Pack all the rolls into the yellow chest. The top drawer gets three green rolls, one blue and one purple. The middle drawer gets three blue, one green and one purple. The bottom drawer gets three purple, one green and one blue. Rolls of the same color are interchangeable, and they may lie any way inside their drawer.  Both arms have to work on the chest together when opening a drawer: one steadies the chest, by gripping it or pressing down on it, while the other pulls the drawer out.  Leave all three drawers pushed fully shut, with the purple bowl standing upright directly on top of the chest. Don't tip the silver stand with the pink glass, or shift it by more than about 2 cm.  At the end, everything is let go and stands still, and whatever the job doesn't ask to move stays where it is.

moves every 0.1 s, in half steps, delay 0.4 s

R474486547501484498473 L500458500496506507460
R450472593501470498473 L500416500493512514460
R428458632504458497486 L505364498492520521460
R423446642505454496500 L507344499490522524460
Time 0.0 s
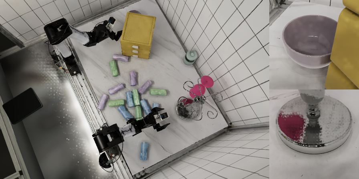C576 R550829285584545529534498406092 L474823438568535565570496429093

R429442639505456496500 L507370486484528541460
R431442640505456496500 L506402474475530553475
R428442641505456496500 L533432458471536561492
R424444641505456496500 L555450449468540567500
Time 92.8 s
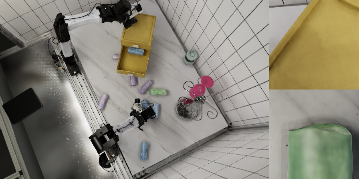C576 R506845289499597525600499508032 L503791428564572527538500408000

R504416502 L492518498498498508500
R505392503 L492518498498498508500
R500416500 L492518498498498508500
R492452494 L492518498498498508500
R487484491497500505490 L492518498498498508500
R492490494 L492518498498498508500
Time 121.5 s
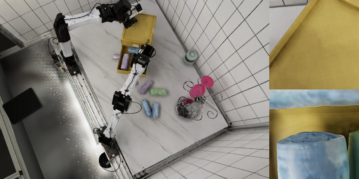C576 R502822368479594528595527482035 L503791428564572527538501408000

L493518496498498508500
L493518496498500508500
R498498499499500502514 L493518496498498508500
R498498499499500502513 L493518496498498508500
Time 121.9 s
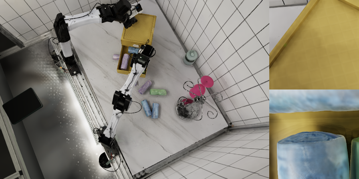C576 R502823369479594528595526482035 L503791428564572527538501408000

R498498499499500502510 L493518496498498508500
L493518496498498508500
R497504496 L493518496498498508500
R499506497 L493518496498498508500
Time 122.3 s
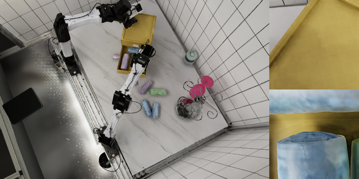C576 R502823370479594529595526482042 L503791428564572527538501408000

R502452501514500498500 L493518496498498508500
R506398505530500493500 L493518496498500508500
R509350505544500489500 L493518496498500508500
R512298511558500483500 L493518496498498508500
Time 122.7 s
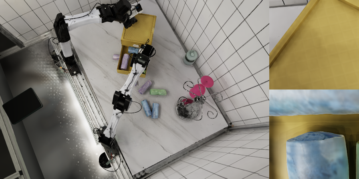C576 R502822370479593529595526482047 L503791428564572527538501408000

R524328463551492475500 L493518496498498508500
R533386414536484469500 L493518496498498508500
R540460370517476466511 L493518496498498508500
R547494369513470462511 L493518496498498508500
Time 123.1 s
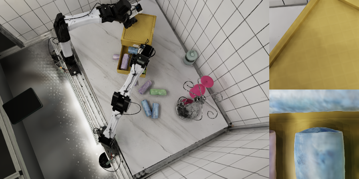C576 R501815370479591535595527485047 L503791428564572527538501408000

R546512371512468463506 L493518496498498508500
R541516371511466465500 L493518496498498508500
R540516370513468466500 L493518496498500508500
R538516369512470468500 L493518496498500508500
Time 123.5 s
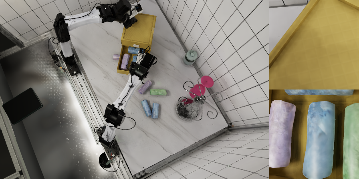C576 R504801354485588545598519495054 L503791428564572527538501408000

R532522368511468470500 L493518496498498508500
R530526367509466469500 L493518496498498508500
R528530366507462470500 L493518496498498508500
R526534365505460469500 L493518496498500508500
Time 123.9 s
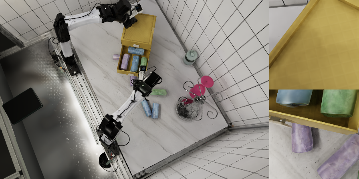C576 R509808331488590543599509508057 L503791428564572527538501408000

R524548387506462471500 L493518496498500508500
R521562410505464473500 L493518496498498508500
R513554457505472478500 L493518496498498508500
R509536491506480483500 L493518496498498508500
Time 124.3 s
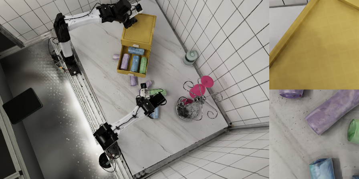C576 R515815308492591542598499519057 L503791428564572527538501408000

R508516506506488488500 L493518496498498508500
R504508506504494493500 L493518496498498508500
R496506503 L493518496498498508500
R491506500 L493518496498500508500
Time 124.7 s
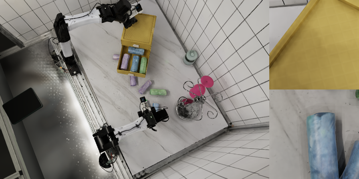C576 R518825293495591541594491532057 L503791428564572527538501408000

R489506499 L493518496498500508500
R489506499 L493518496498498508500
R491504500 L493518496498498508500
R494500499 L493518496498498508500
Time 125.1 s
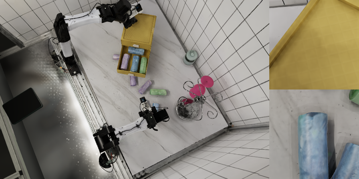C576 R520825294498590543593486535057 L503791428564572527538501408000

R497498501 L493518496498498508500
R497496501 L493518496498498508500
R500496500 L493518496498498508500
R500496500 L493518496498498508500
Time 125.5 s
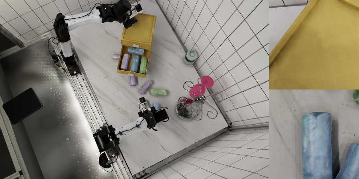C576 R519827294497591542593487535057 L503791428564572527538501408000

R500496500 L493518496498500508500
R500496500 L493518496498500508500
R500494500 L493518496498498508500
R500496500 L493518496498498508500
L493518496498498508500
L493518496498500508500
L493518496498500508500
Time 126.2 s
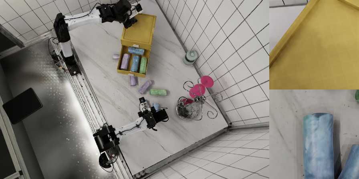C576 R519827294497590542593487536057 L503791428564572527538501408000

L493518496498498508500
R501528512 L493518496498498508500
R499554524 L493518496498498508500
R499574533500498500500 L493518496498498508500
R506586537 L493518496498498508500
R514590539 L493518496498500508500
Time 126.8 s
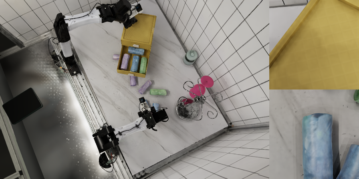C576 R519826294497590543592486536057 L503791428564572527538501408000

R517564529 L493518496498500508500
R519550523502506496500 L493518496498498508500
R519540516500506496500 L493518496498498508500
R515540510498506499500 L493518496498498508500
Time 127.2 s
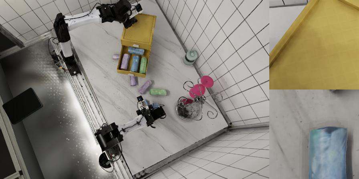C576 R516837299495590543591487539057 L503791428564572527538501408000

R507540504 L493518496498498508500
R507530499497504501460 L493518496498498508500
R506522496496504500460 L493518496498498508500
R505518496495504502475 L493518496498498508500
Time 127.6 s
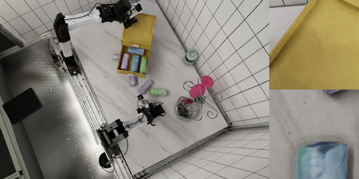C576 R517843303496590544591485538057 L503791428564572527538501408000

R505518496495504502487 L493518496498498508500
R503518495495504502487 L493518496498500508500
R503518495495504502487 L493518496498500508500
R496484503494504504490 L493518496498498508500
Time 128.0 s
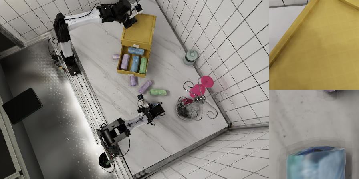C576 R518845303497589545591484538028 L503791428564572527538501408000

R492450512494502504490 L493518496498498508500
R489416521 L493518496498498508500
R491386527 L493518496498498508500
R496402516 L493518496498498508500
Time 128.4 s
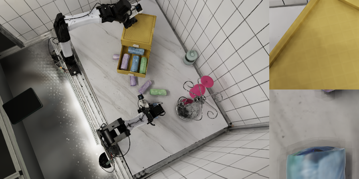C576 R518845303497589545592484537028 L503791428564572527538501408000

R495436504 L493518496498498508500
R495470493 L493518496498500508500
R495482493 L493518496498500508500
R502480496 L493518496498498508500
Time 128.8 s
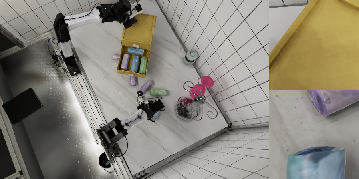C576 R517834308496590543591485538028 L503791428564572527538501408000

R504480500 L493518496498498508500
R506480501 L493518496498498508500
R507480504505502494490 L493518496498498508500
R507482504505500496490 L493518496498498508500
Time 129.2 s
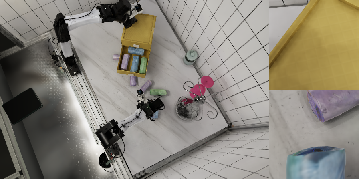C576 R516833307495591542592488537028 L503791428564572527538501408000

R505490503 L493518496498500508500
R504498502 L493518496498500508500
L493518496498498508500
R500504500 L493518496498498508500
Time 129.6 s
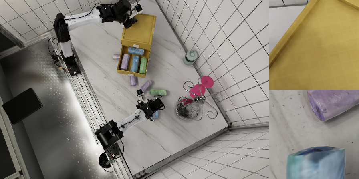C576 R516831307496590543592487537028 L503791428564572527538501408000

R500504500 L493518496498498508500
R498504499 L493518496498498508500
R497504501 L493518496498500508500
R497504501 L493518496498500508500
R497504501 L493518496498498508500
R499504502 L493518496498498508500
R497504501 L492518498498498508500
R486470536501510503490 L493518496498498508500
R475436570501518503490 L493518496498498508500
R469404601501526503490 L493518496498498508500
R468388607500534504490 L493518496498500508500
R470396599498542508490 L493518496498498508500
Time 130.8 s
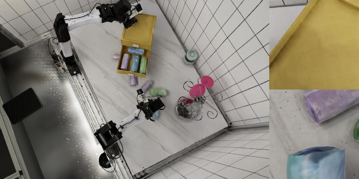C576 R516830308497590543592486536028 L503791428564572527538501408000

R468410594495544511490 L493518496498498508500
R466432597491546513490 L493518496498498508500
R465444603489548512490 L493518496498498508500
R464460610495552513490 L493518496498498508500
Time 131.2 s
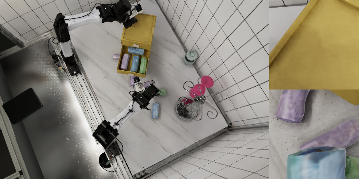C576 R510814325499588547594484531028 L503791428564572527538501408000

R465468617502554514490 L493518496498498508500
R465486621506554514490 L493518496498500508500
R468496632509554513490 L493518496498500508500
R475526615503548513490 L493518496498498508500
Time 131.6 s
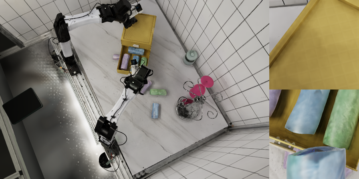C576 R503800345502588548598488517028 L503791428564572527538501408000

R482550596497544510490 L493518496498498508500
R499582547485534508490 L493518496498498508500
R512602511478524504490 L493518496498500508500
R517586493482518500490 L493518496498500508500
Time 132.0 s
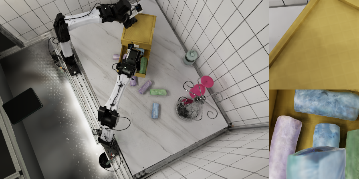C576 R494798369505586550600497496028 L503791428564572527538501408000

R513568491490512497490 L493518496498498508500
R514542498497510496490 L493518496498498508500
R517518506503508495490 L493518496498498508500
R516498513506508492490 L493518496498498508500
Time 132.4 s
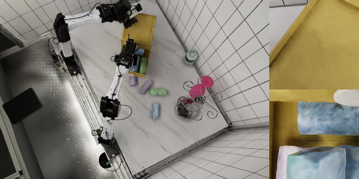C576 R492810374505590542599501486028 L503791428564572527538501408000

R514498512505506494490 L493518496498500508500
R514498507504506493490 L493518496498500508500
R515500505504506493490 L493518496498498508500
R511500505503506495490 L493518496498498508500
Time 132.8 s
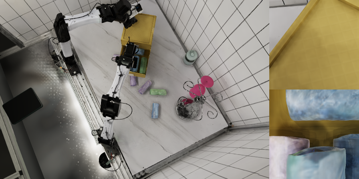C576 R492817372504593538599502485028 L503791428564572527538501408000

R508500502 L493518496498498508500
R506498501 L493518496498498508500
R502498501 L493518496498498508500
L493518496498498508500
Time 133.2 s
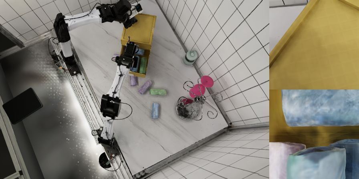C576 R493817373507592539599500483028 L503791428564572527538501408000

L493518496498500508500
L493518496498500508500
R499500497500500500520 L493518496498498508500
R499500497500500500520 L493518496498498508500
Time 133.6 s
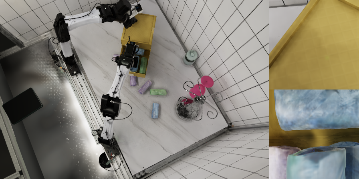C576 R494817374508591540598499482028 L503791428564572527538501408000

R498498499500500500515 L493518496498498508500
R500494500 L493518496498500508500
R500492500 L493518496498500508500
R500494500 L493518496498498508500
R500442504510500498500 L493518496498498508500
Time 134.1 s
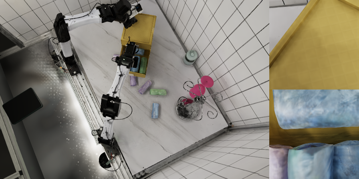C576 R494818373508592539598499482046 L503791428564572527538501408000

R501392507520500497500 L493518496498498508500
R498366486535500493500 L493518496498498508500
R491358460545500491500 L493518496498498508500
R483402424548500493500 L492518498498498508500
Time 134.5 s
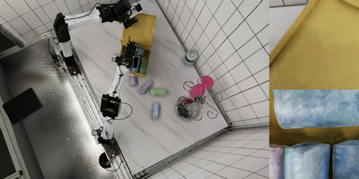C576 R494817373508592539598499482046 L503791428564572527538501408000

R482444421551498492500 L493518496498500508500
R486486414553500493513 L493518496498500508500
R487500415556500492513 L493518496498498508500
R492500424563498492507 L493518496498498508500
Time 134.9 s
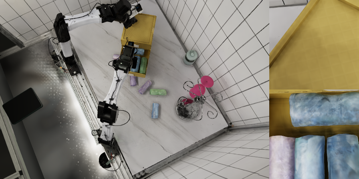C576 R492802368511586550598498481046 L503791428564572527538501408000

R495490435570498491500 L493518496498498508500
R512504472575496485500 L493518496498498508500
R523522503577494481500 L493518496498498508500
R534534549568494481500 L493518496498498508500
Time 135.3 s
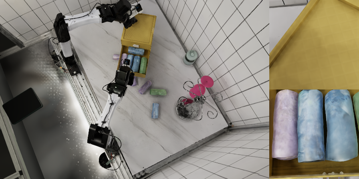C576 R488805347514575565598500480059 L503791428564572527538501408000

R537530577562492480500 L493518496498498508500
R531492585550492481500 L493518496498500508500
R522464572542494483500 L493518496498500508500
R512442547534496486500 L493518496498498508500
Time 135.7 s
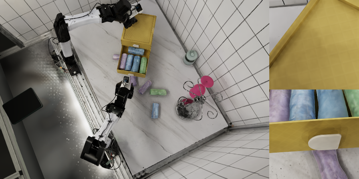C576 R489816336517555581597502478059 L503791428564572527538501408000

R506448532525496490500 L493518496498498508500
R504468522516496495500 L493518496498498508500
R503480517511496497500 L493518496498498508500
R501486516508496497500 L493518496498500508500
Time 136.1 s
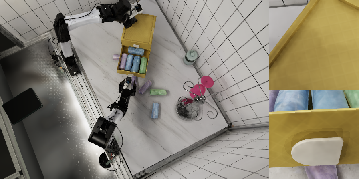C576 R493824344519542589598500479059 L503791428564572527538501408000

R500490513505496498500 L493518496498498508500
R499492511 L493518496498498508500
R499494506 L492518498498498508500
R498498504 L493518496498500508500
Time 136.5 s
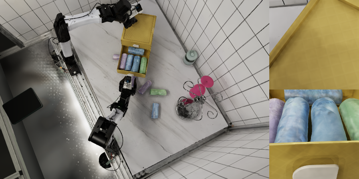C576 R493820346519535592598499480059 L503791428564572527538501408000

L493518496498498508500
L493518496498498508500
L492518498498498508500
L493518496498498508500
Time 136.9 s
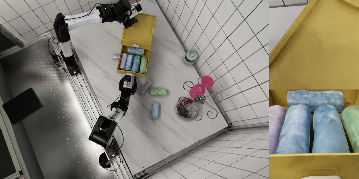C576 R493818347518533593598499481059 L503791428564572527538501408000

R506500523 L492518498498498508500
R512500547 L493518496498498508500
R521500582 L493518496498498508500
R521504603 L493518496498498508500
R521504616 L493518496498498508500
R522504619 L493518496498500508500
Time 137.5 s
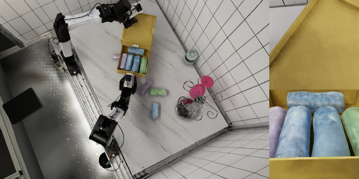C576 R495818351518532593598499481059 L503791428564572527538501408000

R522506615496506503500 L493518496496500507500
R522508615495506502500 L493518496496500507500
R519510595495506502500 L494518495496500507500
R515514577494504504500 L494518495496500507500
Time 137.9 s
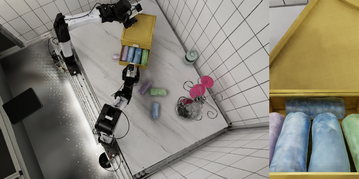C576 R498818367517531594599498483059 L503791428564572527539501408000

R510516550492504503500 L493518496496500507500
R507520535492504503500 L493518496496500507500
R503522517492504503500 L493518496496500507500
R499522506492504503500 L494518495496500507500
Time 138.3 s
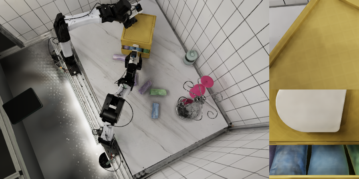C576 R502816387517530594598498483059 L503791428564572527539501408000

R499520502494504504500 L494518495496500507500
R498520504494502504500 L494518495496500507500
R496520503494502504500 L494518495496500507500
R496520503494502504500 L494516495496500507500
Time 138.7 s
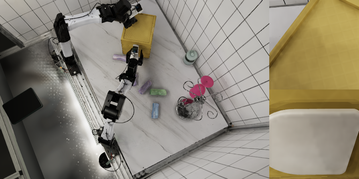C576 R503816392518530594598498482059 L503791428564572527539501408000

R496518503495502502500 L494516495496500507500
R496518503495502502500 L494518495496500507500
R496518503495502502500 L494518495496500507500
R497518501495502502500 L494518495496500507500
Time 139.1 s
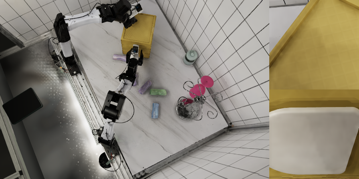C576 R503816392518531593598498482059 L503791428564572527539501408000

R497518501495502502500 L494516495496500507500
R496518503 L494518495496500507500
R496518503 L494516495496500507500
R491512469 L494518495496500507500
R485506436 L494518495496500507500
R481508392472498502500 L494518495496500507500
R484482368454494497500 L494518495496500507500
R490458358438490493500 L494518495496500507500
R493472342422484494500 L494518495496500507500
R487518323406478504511 L494518495496500507500
